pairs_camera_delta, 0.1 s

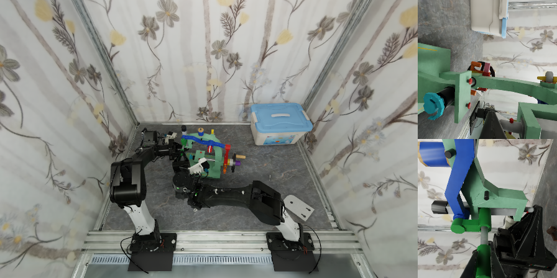R -121 69 762, -12 -78 61, 2 61 79, 13. L -119 52 882, 96 -5 26, 17 -64 -75, 0. Camera 897, 0 -63 -78

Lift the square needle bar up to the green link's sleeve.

R: position x=+0 y=-4 z=+5 rotation rx=-0.1 ry=-0.1 rz=+0.1 grip=-13 | L: position x=+0 y=+0 z=+0 rotation rx=-0.1 ry=+0.0 rz=+0.0
